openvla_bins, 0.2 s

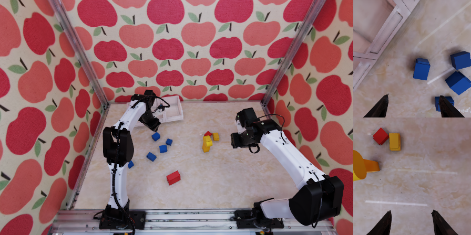R 301 125 809, 2 36 93, 100 -7 0, 56. L -144 52 962, 7 53 85, 77 51 -38, 68. Camera 883, -2 -64 -77

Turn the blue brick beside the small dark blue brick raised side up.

153 133 123 139 133 135 162 132 131 140 123 132 136 186
